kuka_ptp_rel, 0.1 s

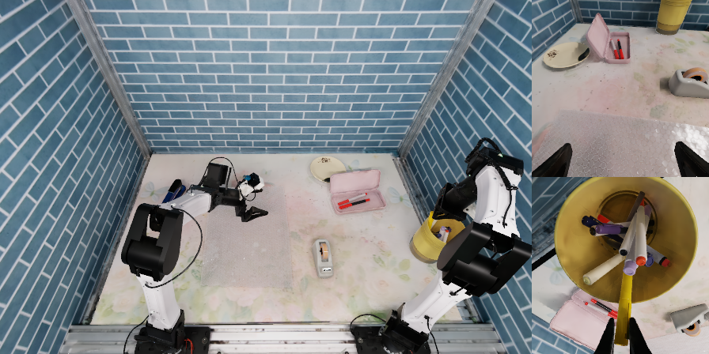R joints -32 103 104 -87 -6 89, 299 -466 194, 10 7 -99, -85 52 -5, 13. L joints -15 109 69 -9 55 42, 393 59 127, 16 -89 -44, -98 -18 1, 93. Camera -131 50 887, 64 0 -77, 0 -100 0

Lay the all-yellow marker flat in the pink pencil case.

R: PTP_REL {A1 1.30, A2 -3.07, A3 -1.22, A4 1.03, A5 0.84, A6 1.35}
R: GRIP(7.6)
L: GRIP(93.4)
